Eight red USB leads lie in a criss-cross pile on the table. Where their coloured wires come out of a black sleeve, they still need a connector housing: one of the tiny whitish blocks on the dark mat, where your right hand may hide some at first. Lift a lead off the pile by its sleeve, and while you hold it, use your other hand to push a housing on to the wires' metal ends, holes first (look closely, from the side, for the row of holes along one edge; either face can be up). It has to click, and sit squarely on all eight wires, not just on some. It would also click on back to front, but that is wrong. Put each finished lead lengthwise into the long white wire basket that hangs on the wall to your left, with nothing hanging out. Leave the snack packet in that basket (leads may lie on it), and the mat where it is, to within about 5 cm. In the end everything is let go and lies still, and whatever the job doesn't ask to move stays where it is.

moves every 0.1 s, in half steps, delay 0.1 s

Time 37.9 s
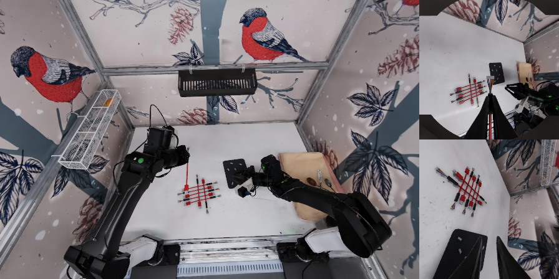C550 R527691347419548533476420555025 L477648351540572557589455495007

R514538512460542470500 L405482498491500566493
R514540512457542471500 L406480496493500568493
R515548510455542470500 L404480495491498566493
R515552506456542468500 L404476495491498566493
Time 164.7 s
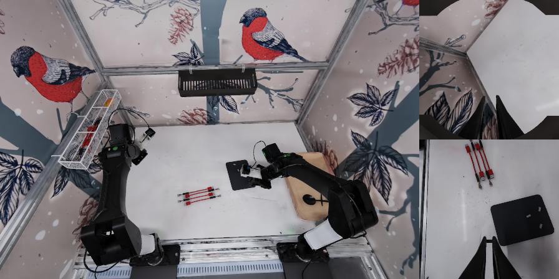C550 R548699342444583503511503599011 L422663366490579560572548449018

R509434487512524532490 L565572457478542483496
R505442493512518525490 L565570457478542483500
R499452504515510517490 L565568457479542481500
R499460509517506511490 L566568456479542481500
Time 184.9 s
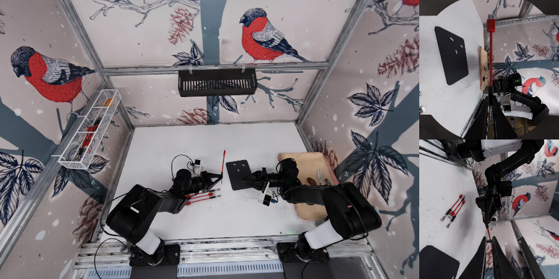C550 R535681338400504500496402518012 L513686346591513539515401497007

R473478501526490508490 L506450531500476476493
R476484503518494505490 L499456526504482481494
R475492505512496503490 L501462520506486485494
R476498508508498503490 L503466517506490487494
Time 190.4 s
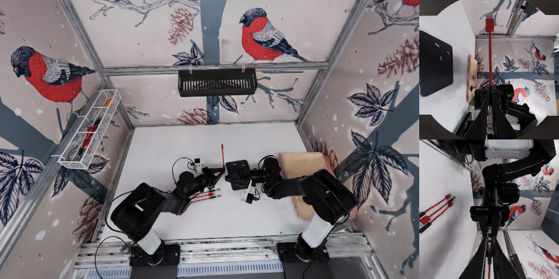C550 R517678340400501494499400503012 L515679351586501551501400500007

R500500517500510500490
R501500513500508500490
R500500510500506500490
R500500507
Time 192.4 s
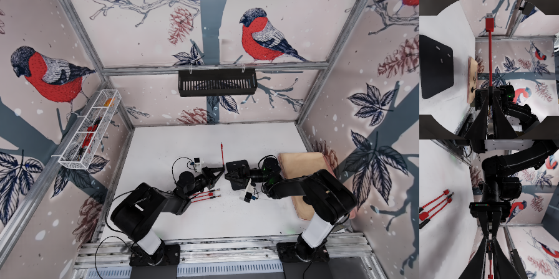C550 R517679342400501499499400504012 L515678351585501552503400498007

R522484581508540503490 L539518418493542503494
R522484581508540503490 L539518418493542503494
R521484580508538503490 L538518419493542503494
R521484580508538503490 L538518419493542503494
R521484580508538503490 L538518419493542503494
R516488562506530502490 L529514435496532502494
R512490547505524503490 L523510448496526502494
R510492536503518502490 L518508459497522501494
R510492536503518502490 L518508459497522501494
R508494527504514501490 L515506467497518501494
R505494521504510501490 L514504473497514501494
R504496515503508502490 L510504478499512502494
R503496509502506501490 L507502483500510500494
R501498506502502501490 L505502489500506500494
R498498499502500501490 L502500494500504500494
R499500494502498501490 L501500498500502500494
R499500494
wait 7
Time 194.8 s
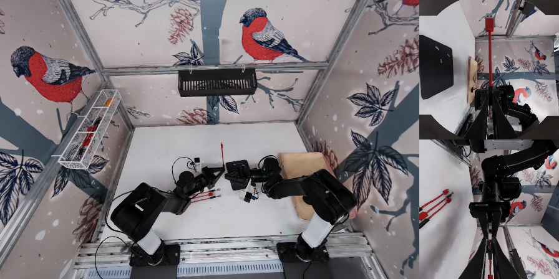C550 R517678342400501499499400503012 L515678351585501552502400498007

hold
hold
hold
R500502500500498500515
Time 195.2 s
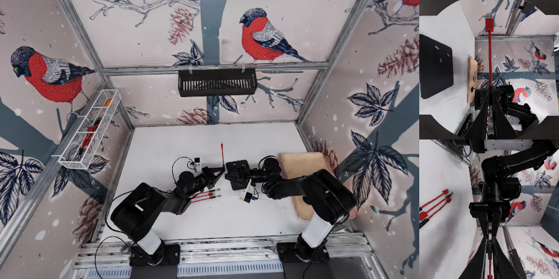C550 R517678342400500499500400503012 L515678351586501552502400498007

R500502500500500500515
R500500500500498500512
R499502494 L495500507
R500502493 L493500510500492500493
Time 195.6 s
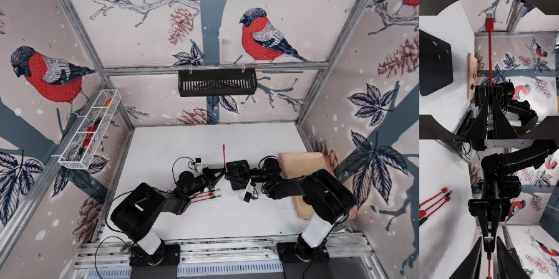C550 R517678342400500501500400502025 L516678350588501548502400498007

R500502493 L493500510500492500493
R499502494 L493500510500492500493
R499502494 L494500508500494500493
R512502496 L495500507
R526502498 L498500503
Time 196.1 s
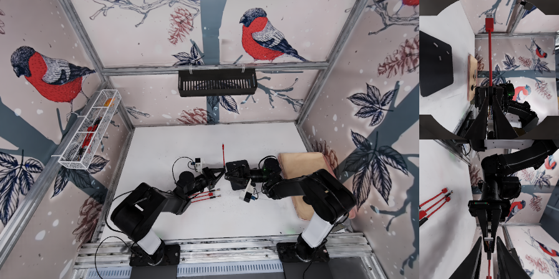C550 R517678342400500500500400502025 L516678350587501550502400498007

R547502498 L492498504501496503493
R565502496 L486494507503496507493
R563500490 L469486513505494518493
R552492484 L455470520506492526493
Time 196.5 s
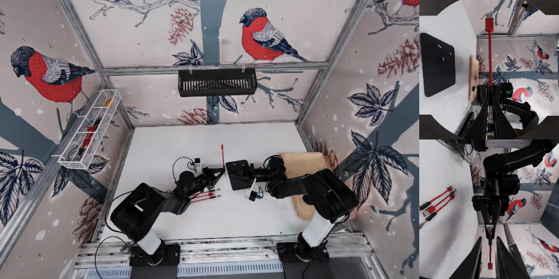C550 R524680344400501501499400505025 L515680351586504551505400499007

R528490483502496497500 L436458529510490536493
R515494486501498496500 L430460535508490544493
R508504496495506487500 L426474530504492551493
R507516507489512478500 L425490521498494557493
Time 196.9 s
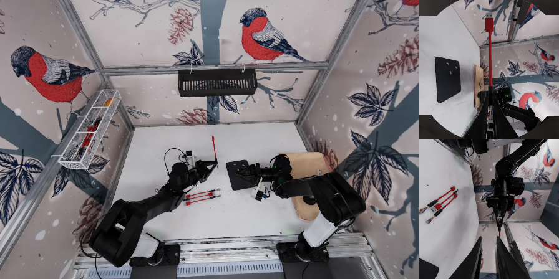C550 R529679344400502501498400506025 L505670357580512559520402493007

R508528520483520469500 L423496513495496557493
R509532533480526462500 L422494508493498556493
R511542534475530459500 L420490501493498556493
R514550533471532454500 L417484497494498554493
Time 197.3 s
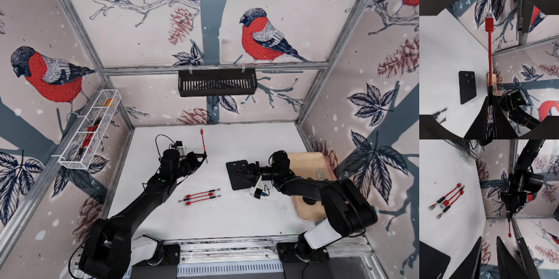C550 R529681347401515508487402514025 L493666362570531564545411494007

R516552530469532453500 L415480493494498554493
R514548529472532452500 L412476491494498554493
R515546527472530452500 L411474488494496554493
R518544527474530453500 L411474485494496554493
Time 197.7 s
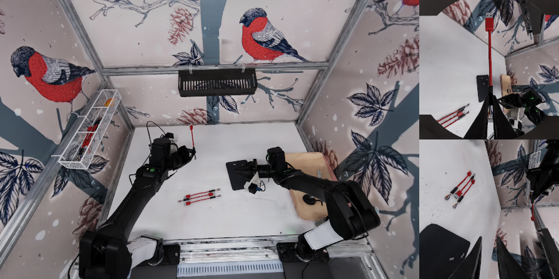C550 R531688353409537519470410533025 L481661364558548566567426496007

R520542528474530453500 L409476481493496553493
R521548526472530452500 L407478480490496554493
R519554525468532451500 L408478479488496553493
R522554525465532452500 L409482477486498553493
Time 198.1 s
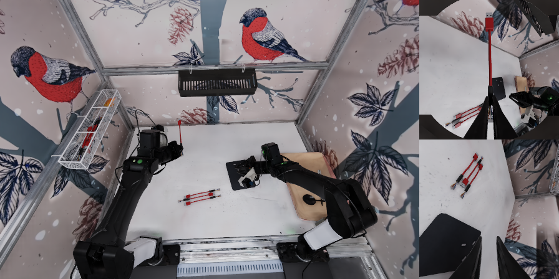C550 R532692358422557525458422547025 L467653363542560568583445498007

R523552523467534453500 L410482472486498553493
R526550522467534453500 L407480470484498552493
R528548519467534453500 L409478467485498550493
R528546519467532453500 L408476464485498550493
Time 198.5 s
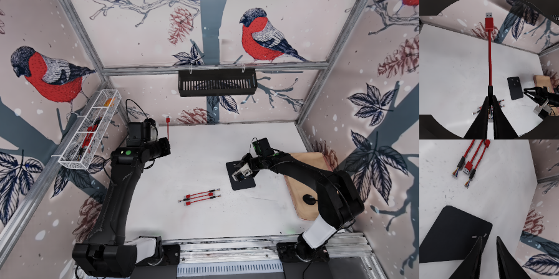C550 R533698364440576525452440564025 L454648362524571567595467501007

R529544517467532453500 L412476459483498549493
R529544515467532453500 L413474458483498549493
R529544510465532452500 L412472455481498550493
R530544509465532452500 L412472452481498550493
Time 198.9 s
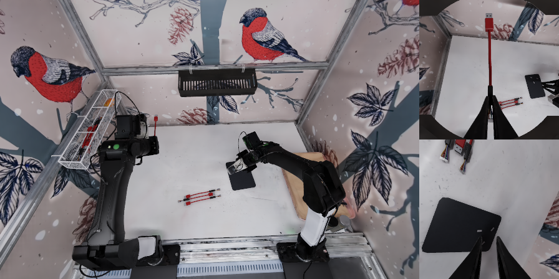C550 R534703370460589521452460578025 L442642358505577564600491503007

R532542507465532452500 L413470450479498549493
R534542504465530452500 L415472447478498546493
R534544496468526454500 L417470444478498546493
R534546489470524458500 L418470442478498546493
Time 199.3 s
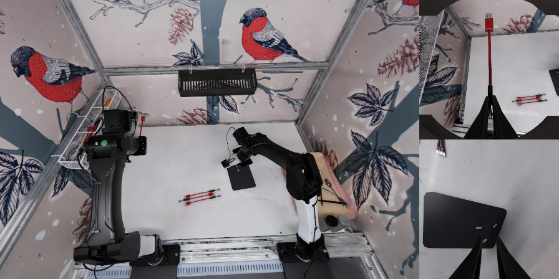C550 R535709377481597514460480589025 L429636353485580559599515504007

R531548480475516469500 L421468439476498546493
R526546476481510475500 L421466439477498545493
R520534477487506484500 L423466435475498544493
R514524483491502489500 L424468434475498544493
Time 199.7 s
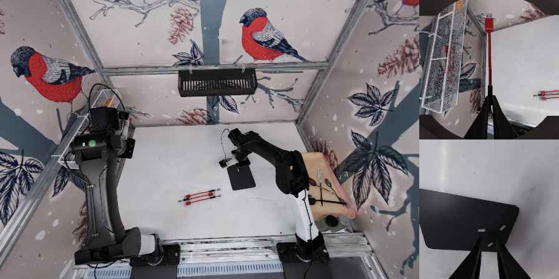C550 R538717377495600505466494594025 L418630346467579552593537503007

R507512486496500492500 L428466432474500542493
R506508487495498494500 L431464431474500542493
R506508487495498494500 L433462428474500542493
R505508486495496494500 L436460427474500542493
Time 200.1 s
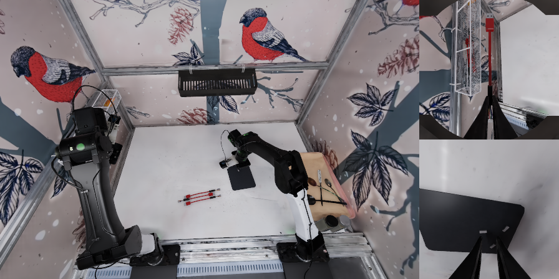C550 R539718377496600504468495594025 L407625338450575544583556497007

R505508486495496494500 L436464430478500536493
R505508486495496494500 L437462433484500530493
R505508486495498494500 L436468449491500520493
R504504491495498497500 L435474468495502511493
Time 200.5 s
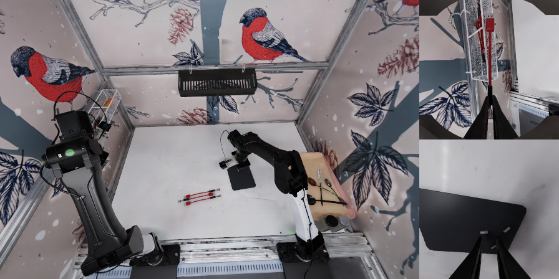C550 R539718376498600503467496594025 L396622328438571533573568490007

R503502495 L434484487
L435490499502508497493
L438498509505510493493
R501496503 L441500513505510493493
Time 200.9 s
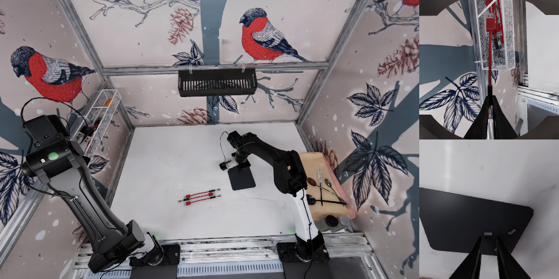C550 R539719375499600501467499594025 L384621322435571528571569490007

R501496503 L454510522503510495493
R499498502 L468518526501508496493
L480524540499508497493
L487530547498504496493
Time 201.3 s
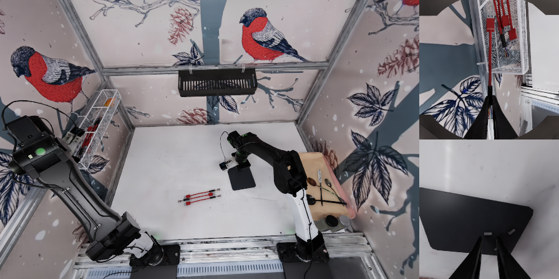C550 R539719375499600501467498594025 L376623324438573528573567486007

L491528559495502497493
L492518569495500497493
L490510571502496494493
L490502564506490492493
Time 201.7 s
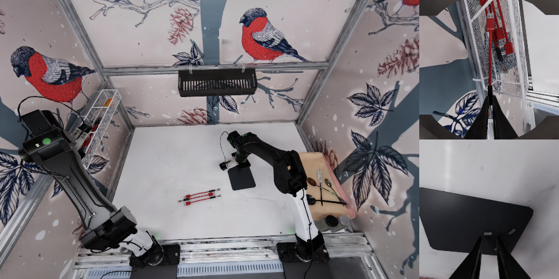C550 R539719375499600501467498594025 L375628334440576527573565480007

L498508552511488483493
L501516544515488479493
L506520531513488477493
L510524524516490472493
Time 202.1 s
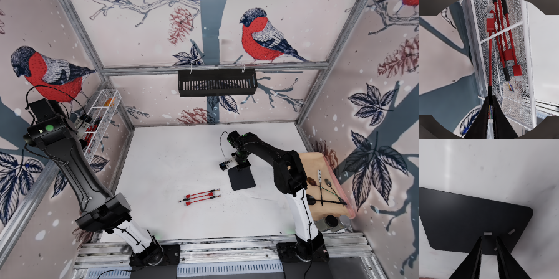C550 R539719375499600501466498594025 L372629343442577528576563484007

L513524523519492472493
L513524521520494470493
L511520520518496474493
L507522514516494472493
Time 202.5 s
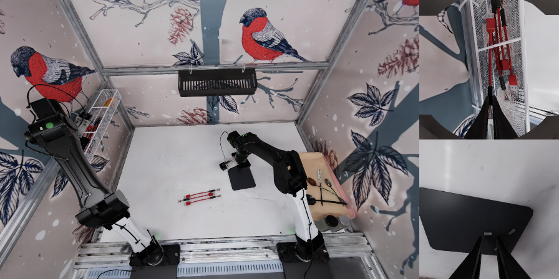C550 R539719375499600501466498594025 L374631347449580532582556490007

L505524511516494472493
L504522508517494471493
L505518506515496474493
L507520507514496476493
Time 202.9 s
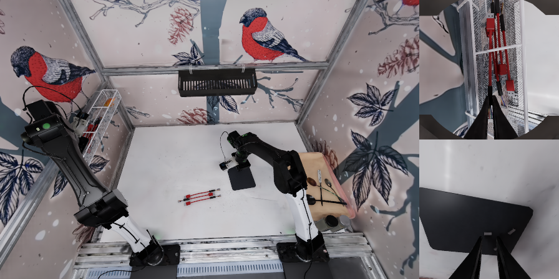C550 R539719375499600501466498594025 L373633348456582536587549495007

L507522507511496476493
L507520507508496481493
L504512505507496486493
L502512504506498487493
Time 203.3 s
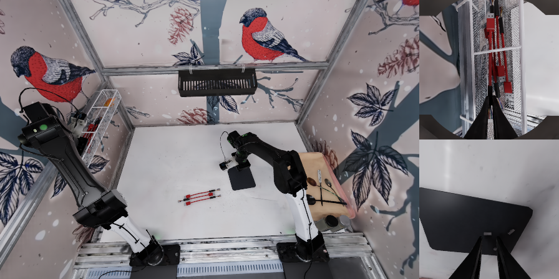C550 R539719375499600502466498594025 L374634349460583538590544497007

L502512504505498489493
L501512503504498491493
L501508503503498492493
L501504503
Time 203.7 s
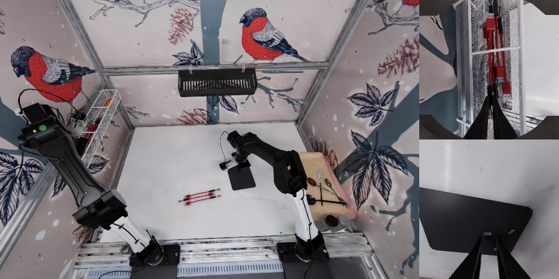C550 R539719375499600502466498594025 L374636349463584539591541498007

hold
hold
hold
hold
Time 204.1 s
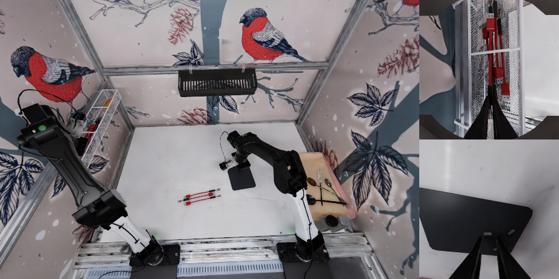C550 R539719375499600502466498594025 L374636349464585540592539499007

hold
R496500499499502502500 L498500499500500500514
R492502497499504504500 L498500499500500500513
R494502498499504504500 L500500500500500500511
R496502499
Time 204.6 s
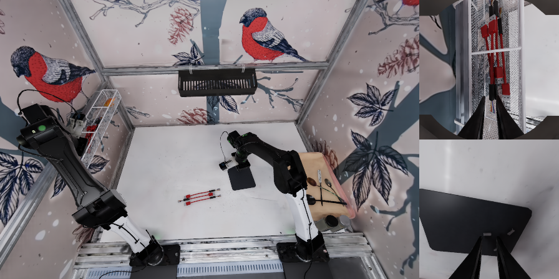C550 R539719375498600502466498594025 L374636349464585540592539499018

R501508496497504501500
R502512494496504499500
R503518492495504497500
R504522491493504495500
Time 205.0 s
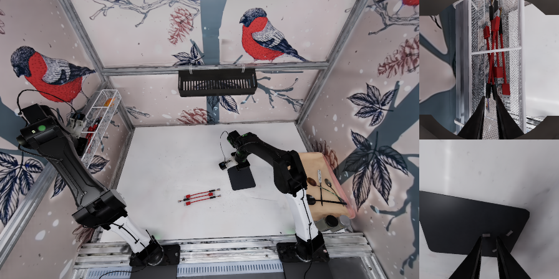C550 R538719375497600502467497594025 L374636349464585540592539499019

R504528491493504495500
R507532490492504494500
R507532490492504494500
R506528492493504495500
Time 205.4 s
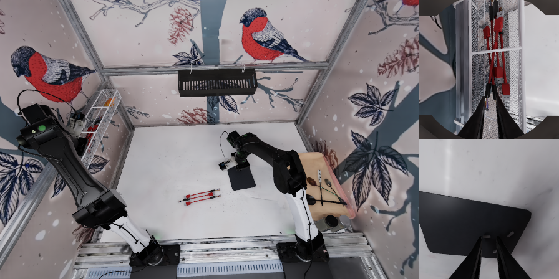C550 R538720375497600501467498594025 L374636349464585540592539499019

R506522492495504497500
R505518493495504497500
R505518493495504497500
R506518492495504497500
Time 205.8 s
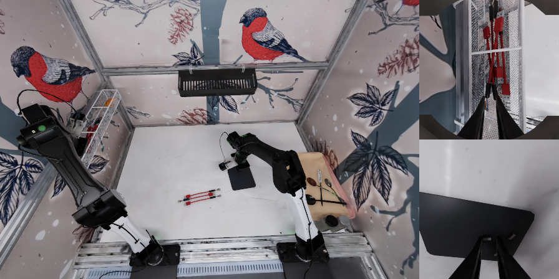C550 R538721375497600500467499594025 L374636349464585540592539499019

R505516493495504497500
R505514493
R503510495
R503506495
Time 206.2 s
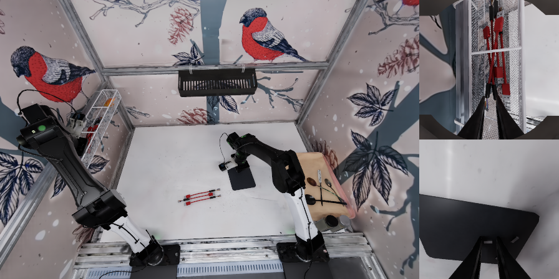C550 R538722374498600499469500595025 L374636349464585540592539499019

R503506495
R503506495
R503506495
R503504495
R503506495
R503504495
R503504495
R502504497
R502504497
R501504498498500499483 L501494498501500503500
R501502498500500500483 L501490498499500504500
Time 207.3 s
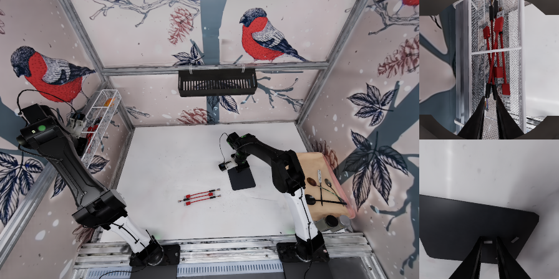C550 R538722375498600499469500595021 L374636349464585540592539499019

R501502498500500500491 L506478495499500512500
L511464488499498516500
R501498498500500500488 L528454483499498523500
R500492500502500501488 L545444480501500530500
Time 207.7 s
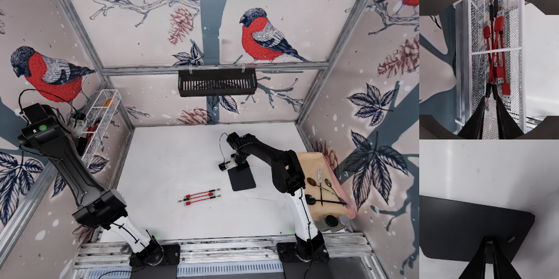C550 R538722375498600499469500595012 L374636349462584539591541499019

R499480502505500503489 L567448473502498533500
R497466505507500505490 L577450472505496532500
R495448507512500508490 L578464478505494528500
R494430508515500510490 L582486483503496514500
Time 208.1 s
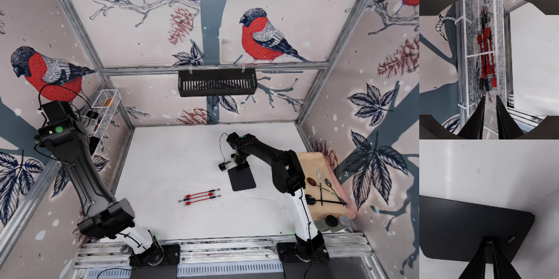C550 R538722375498600499469500595012 L386631348453579540585553496019

R496416499515506517490 L574510487498500506500
R495402497518510527490 L562518487501502503500
R498392482517518538490 L563528485498510499500
R498390474516524547490 L563528485499516497500
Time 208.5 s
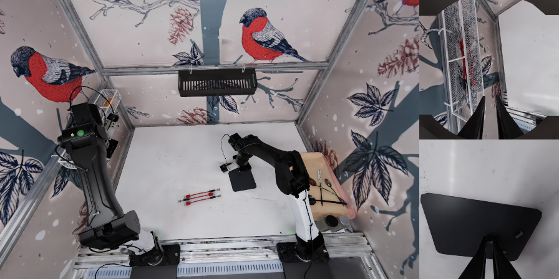C550 R540719369496600498471501596012 L400635348455580539584553489019

R499396470514530553490 L565528486502520494500
R494402467515532556490 L569532491503524492500
R490406464514532558490 L572536494501528491500
R489406463513530559490 L575536496502530489500
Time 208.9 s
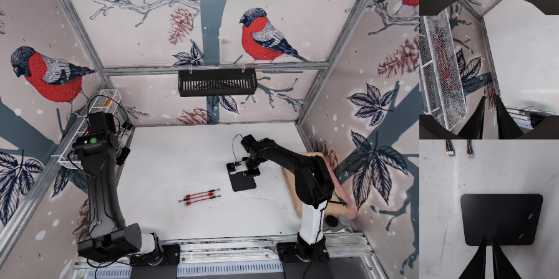C550 R545711359479598498487499599012 L410643346463584540585548478019

R488404468513532562490 L576536499501530488500
R491404467513532562490 L577538497501532488500
R490404464512532561490 L577538497501532488500
R491404463513530559490 L575540496501532488500
